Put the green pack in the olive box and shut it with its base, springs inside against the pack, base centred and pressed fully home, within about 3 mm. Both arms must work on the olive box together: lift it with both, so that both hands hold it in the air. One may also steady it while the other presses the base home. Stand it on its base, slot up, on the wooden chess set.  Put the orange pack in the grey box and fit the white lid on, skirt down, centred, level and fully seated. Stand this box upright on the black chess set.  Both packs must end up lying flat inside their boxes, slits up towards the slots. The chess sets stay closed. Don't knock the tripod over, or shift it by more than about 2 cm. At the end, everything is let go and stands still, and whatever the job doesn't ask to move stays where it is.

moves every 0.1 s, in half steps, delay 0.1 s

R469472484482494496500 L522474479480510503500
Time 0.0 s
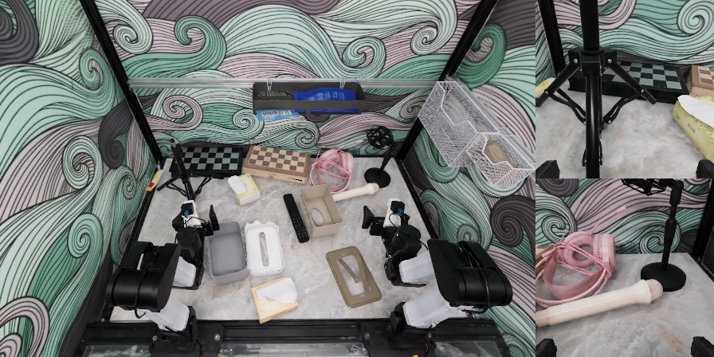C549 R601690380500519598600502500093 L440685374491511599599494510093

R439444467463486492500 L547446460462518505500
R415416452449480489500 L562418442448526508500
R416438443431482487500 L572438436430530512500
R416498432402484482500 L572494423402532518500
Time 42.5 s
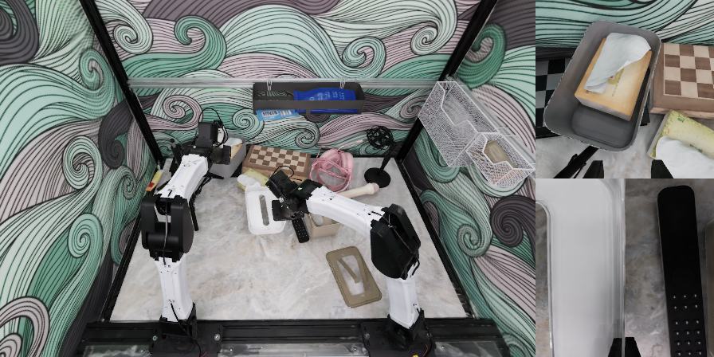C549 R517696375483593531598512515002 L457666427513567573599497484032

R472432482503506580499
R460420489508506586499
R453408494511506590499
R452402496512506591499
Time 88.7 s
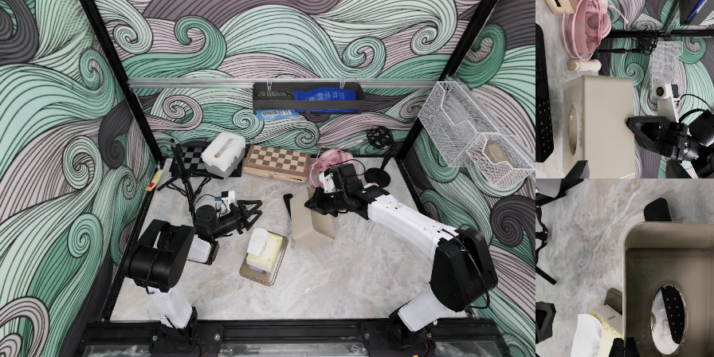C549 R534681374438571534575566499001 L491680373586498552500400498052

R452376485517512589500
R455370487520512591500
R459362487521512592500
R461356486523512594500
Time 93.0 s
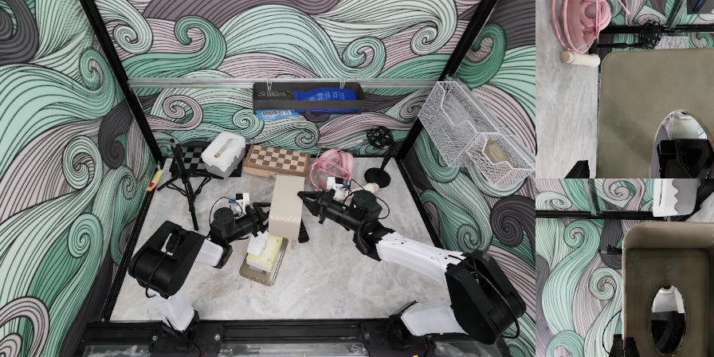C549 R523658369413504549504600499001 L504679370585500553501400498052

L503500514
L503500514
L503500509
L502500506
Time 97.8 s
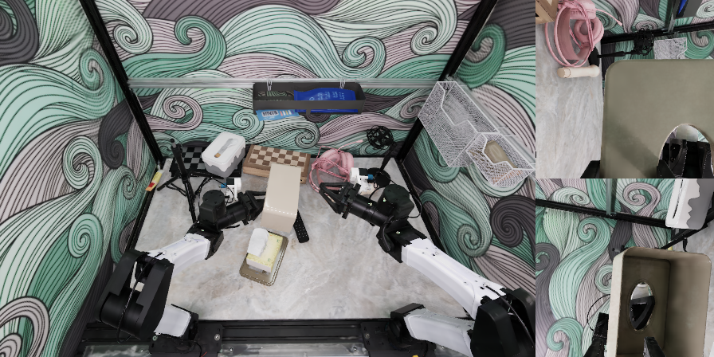C549 R538647365412502548511598516028 L497663372584509554517402489035

R505562443556472454500 L484562474506506576490
R504564441556472454500 L482568473505504579490
R505570443554472455500 L478562474508504580490
R505576443551472454500 L474554475510504579490
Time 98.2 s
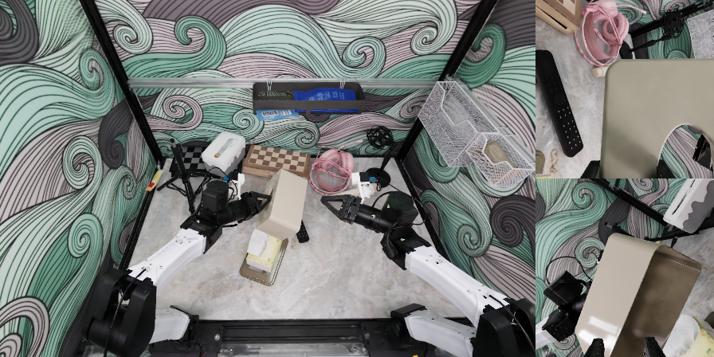C549 R540653359408507540526585545028 L497663369579532553548415479035

R507580444549472454500 L470548477511502579490
R507580442549472454500 L468546475511502579490
R509582442549470453500 L466542476511500579490
R508582440547470453500 L463540479513500578490
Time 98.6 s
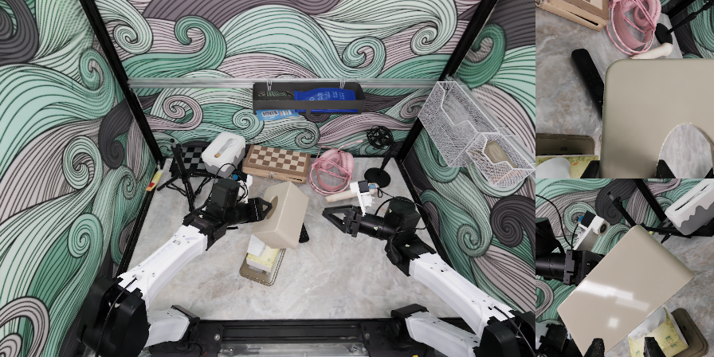C549 R542659353407516533536561571028 L496664365565553554574440470035

R510584439547472453500 L461536480515500577490
R509586437546472456500 L458534483515498577490
R509588435545470454500 L456530484515498577490
R509588437543470455500 L459534485514496567490
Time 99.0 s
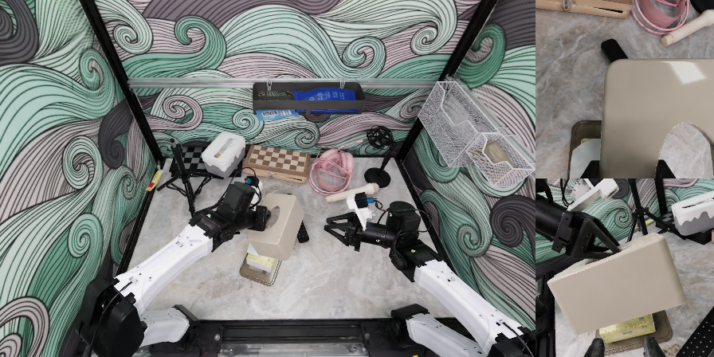C549 R544664348408526530537529588028 L495666360547568557588472462035

R509586437543470455500 L460546485512496557490
R510574450526478467500 L466564482506494540490
R505562462509486478500 L469578479501492527490
R501552474495490487500 L473566484498492518490
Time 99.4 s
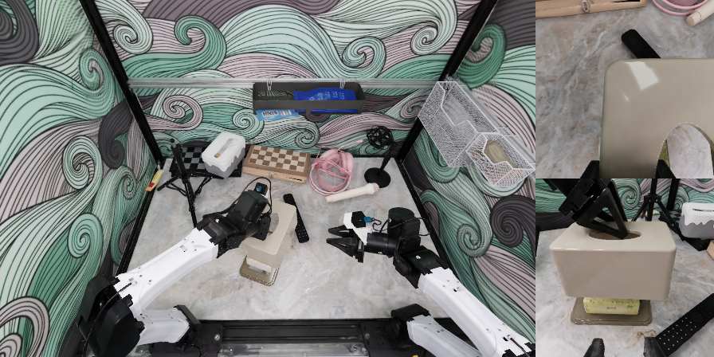C549 R546669343411534529531499595028 L494669357531573561591496459035

R501546478490494491500 L482536496501492508490
R499542479487494492500 L489512506503492503490
R499542479485496493500 L492510507503494501490
R498534484485496495500 L493514505501494502490
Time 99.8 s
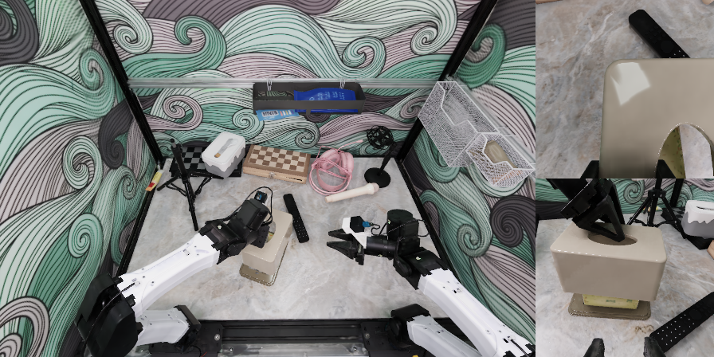C549 R546672342411537528528495596028 L492674355527575561591500459035

R500522489489498498500 L492514503501494502490
R501510496494500500500 L492514501
L494512500
L498508501
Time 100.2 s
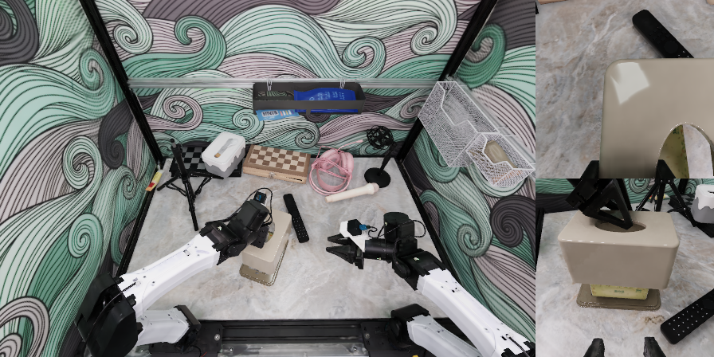C549 R546676340412540525527500596028 L492675355525575562592501461035

R498496501
R498496501
R498496501 L500504500
R500496500 L499504498
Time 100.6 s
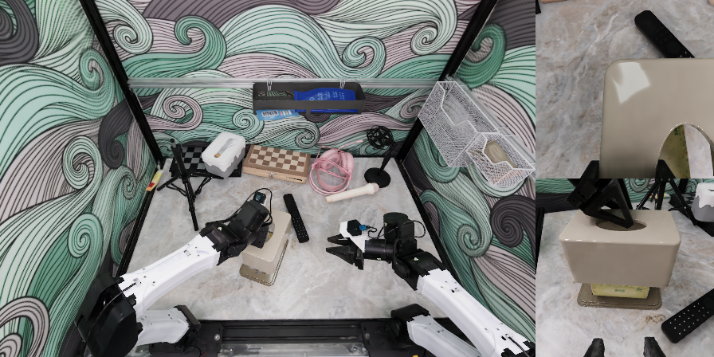C549 R546676340412541525527501596028 L492675355525574562592501462035

R498494501 L499504498
R498494501 L499504498
R498494501
R500496500
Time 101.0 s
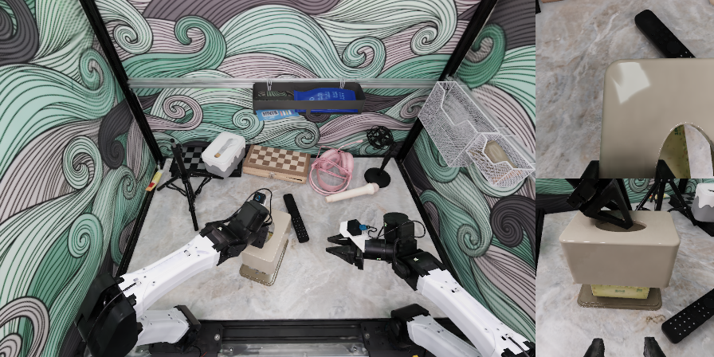C549 R546676340412540525528501596028 L491675355525574562592501462035

hold
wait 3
L490520497498498501490
L481536494496494501490
L483552495498494501490
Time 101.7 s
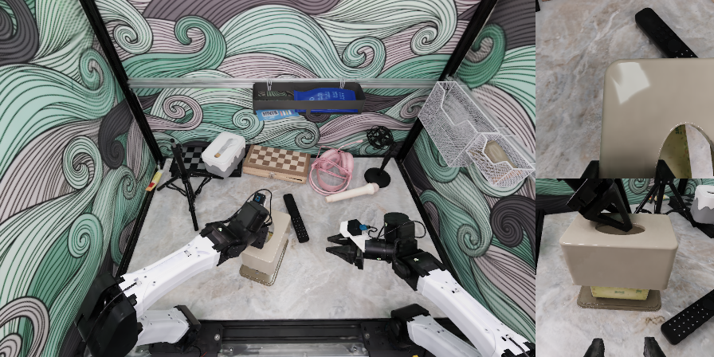C549 R546675340412540525528500596028 L491677355524575561592501462035

L492550501
L501544508505496496490
L505540513506498494490
L507532514506498494490
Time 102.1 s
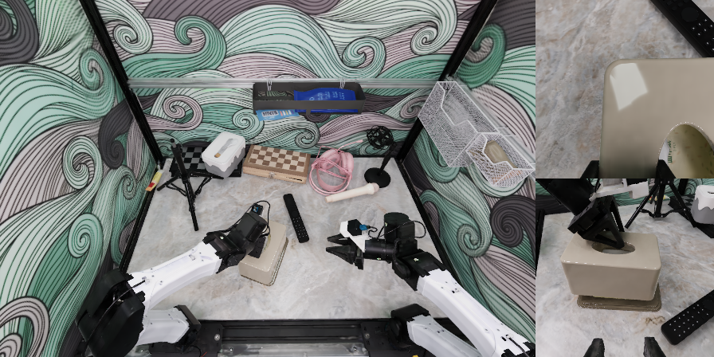C549 R546675340412540525527500596028 L489688352522578559593502463035

L507524514506498494490
L507514514506498494490
L507512514507498495490
L505512507
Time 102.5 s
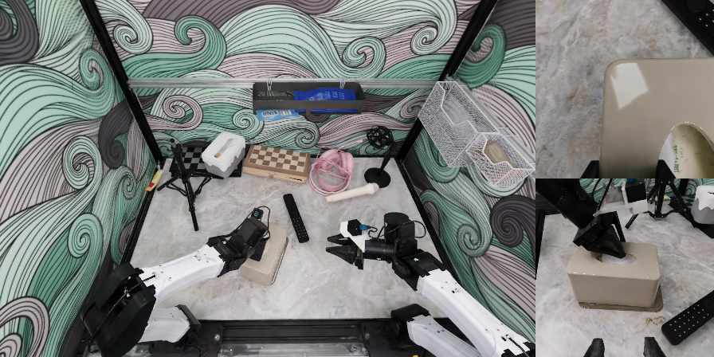C549 R546675340412540525527500596028 L489693353523577560593502463035

L503516501
L497518497499500503490
L494520494496500506490
L493524492493500509490
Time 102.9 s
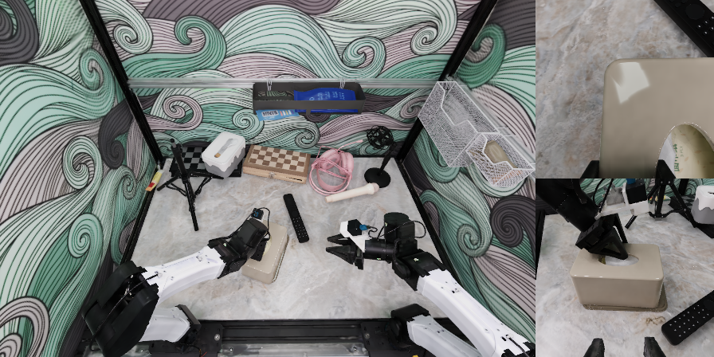C549 R546675340412540525527500596028 L490694354523575562593501463035

L490526491491500510490
L490528489488500513490
L487530488484500514490
L487530488486500514490
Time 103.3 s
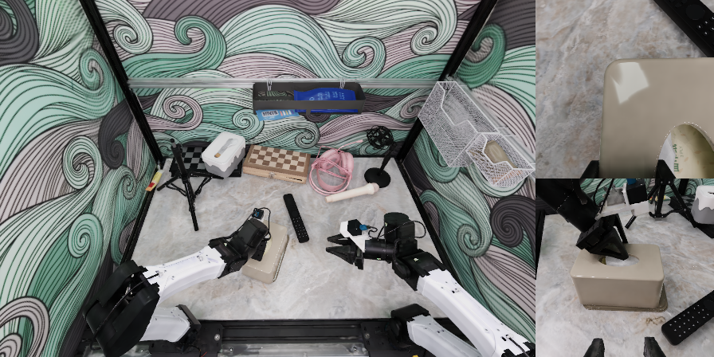C549 R546675340412540525527500596028 L490694354523575562593502464035

L486530484486500514490
L484530480485500512490
L482530481485500512490
L484524486488500509490
L486516490492500503490
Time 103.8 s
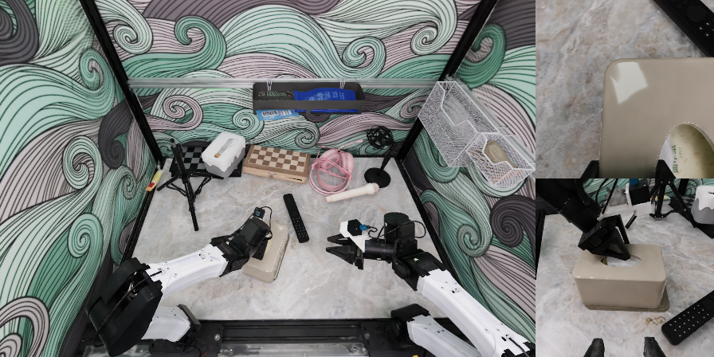C549 R546675340412540525527500596028 L490694355522575562593502464035

L489508493496500499490
L494500494499502496490
L494486494
L492472495
L494446494
L497420497
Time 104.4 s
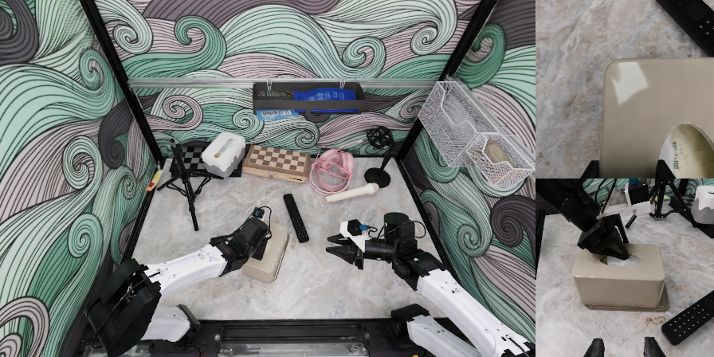C549 R546675340412540525527500596028 L490693354522576561593502464035

L501404502
L503398508508500493490
L502416506506500494490
L499434504506500494490
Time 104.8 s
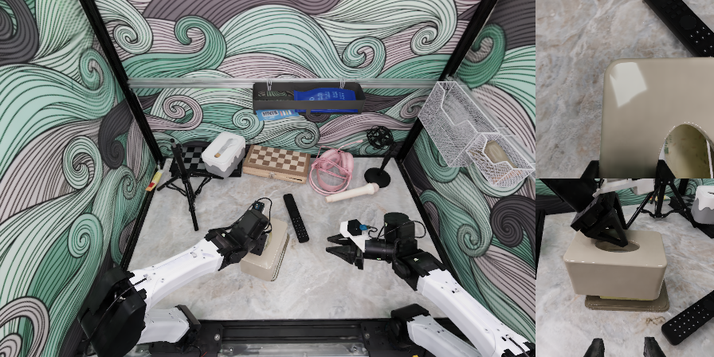C549 R546675340412540525527500596028 L490684354521577560593502463035

L499452504506500494490
L500458506508500493490
L503458509509500490490
L506456511511500490490
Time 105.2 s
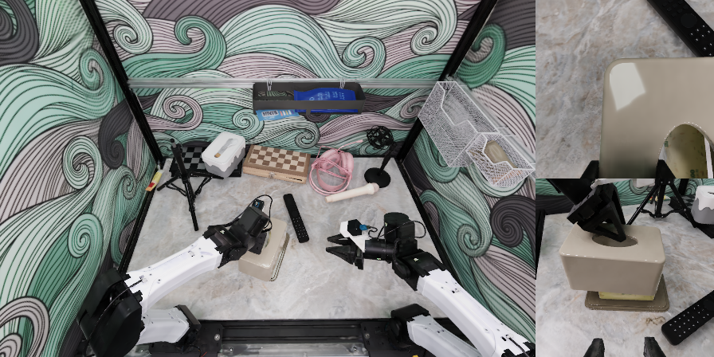C549 R546675340412540525527500596028 L489682353520579558593503463035

L506456511511500490490
L506456511511500490490
L507460512509500490490
L506472511508500493490
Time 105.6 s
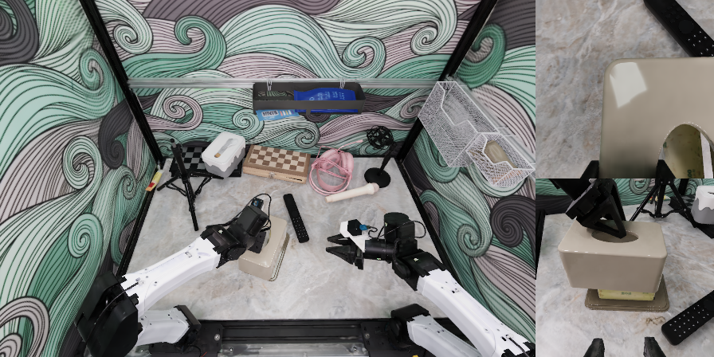C549 R546675340412540525527500596028 L489679353521577560593502464035

L504488505
L504498501
hold
hold
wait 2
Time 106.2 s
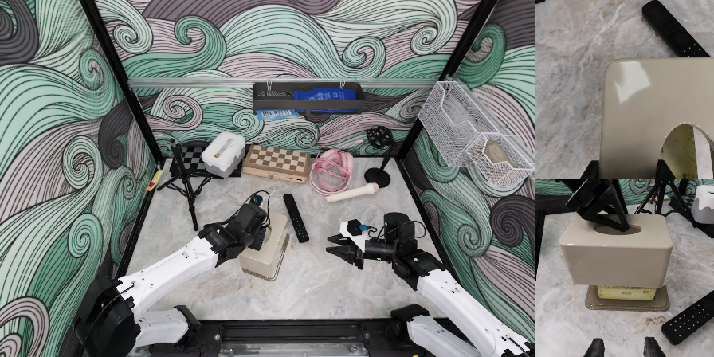C549 R546675340412540525527500596028 L489677354523576561593501464035

hold
hold
hold
L498504501
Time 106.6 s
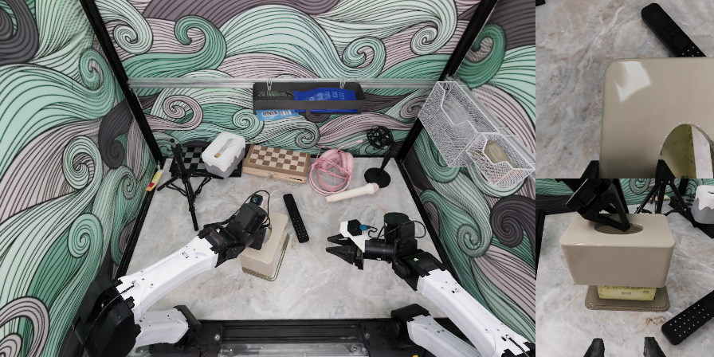C549 R546675340412540525527500596028 L489676354523575562593501464035

L497504499
L501510508
L505518515
L509528518498498501490
L509542518
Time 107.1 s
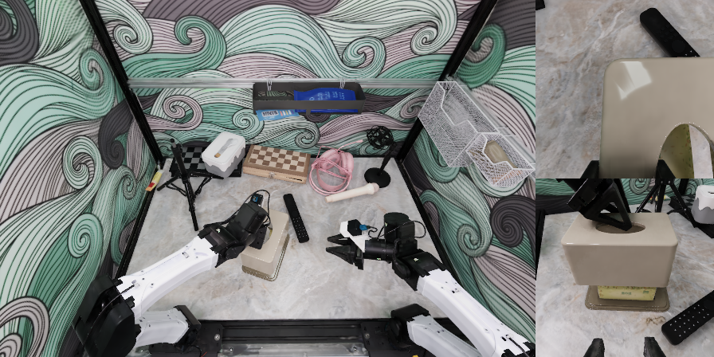C549 R546675340412540525527500596028 L490676355524574563593500464035

L505558513
L501562508
L500552506
L500542506
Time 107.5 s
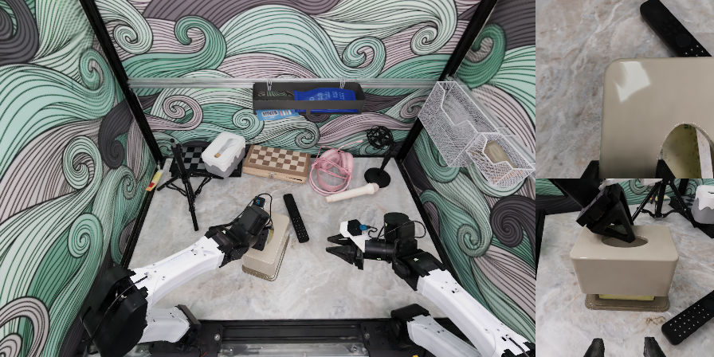C549 R546675340412540525527500596028 L491683356523575562593501464035

L501534508
L500536506
L499536504
L499532503
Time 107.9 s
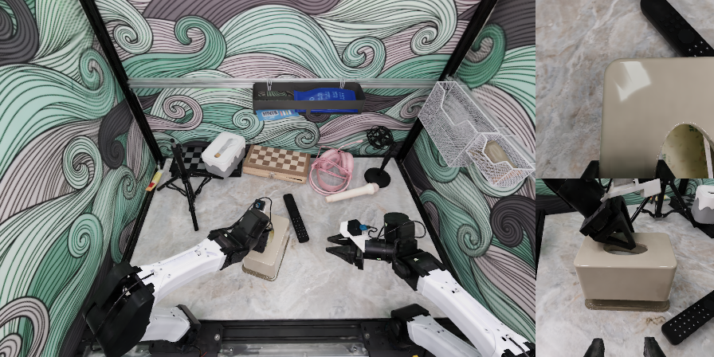C549 R546675340412540525527500596028 L491687357524574563593500464035

L497530503
L497530503
L496534501
L496534499
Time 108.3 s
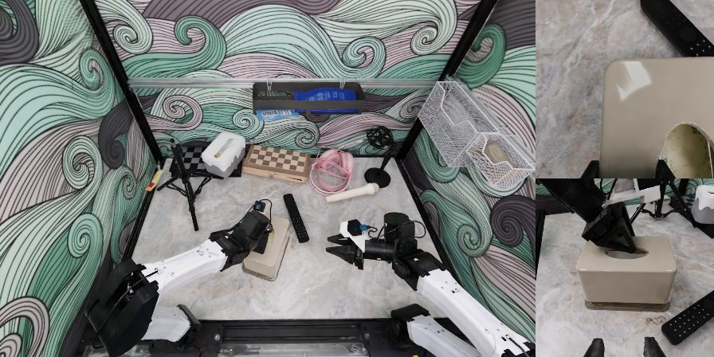C549 R546675340412540525527500596028 L492689357524574563593500464035

L496528499
L496520501
L496518501
L496518499
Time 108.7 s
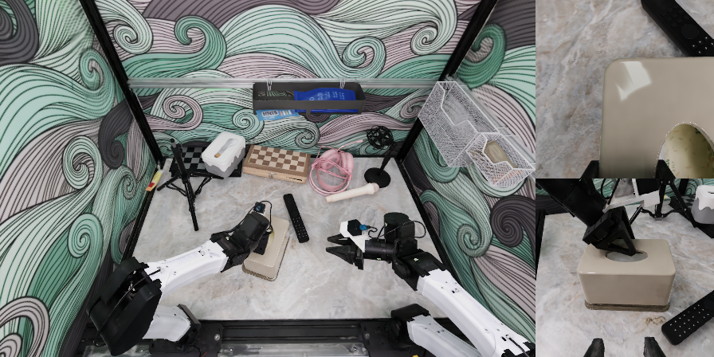C549 R546675340412540525527500596028 L492690357524574563593500464035

L496520499495498504490
L495518498495498504490
L497512497
L497506499
